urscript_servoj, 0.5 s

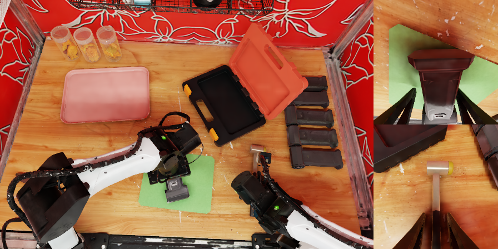R joints 46 59 14 -20 32 46, 197 -228 14, 63 -11 -77, -15 -99 2, 40. L joints -52 107 71 -52 1 -66, 205 35 27, 0 -5 -100, 25 -97 5, 75. Camera -2 -4 852, 41 -1 -91, 0 -100 2
servoj([0.7982, 1.0316, 0.2496, -0.3420, 0.5630, 0.8012]) # right
rq_move(147) # right
servoj([-0.9007, 1.8674, 1.2343, -0.9087, 0.0255, -1.1454]) # left
rq_move(53) # left

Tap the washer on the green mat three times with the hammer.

rq_move(148) # right
servoj([-0.8021, 1.9325, 1.3191, -0.9751, 0.0162, -1.0564]) # left
rq_move(51) # left
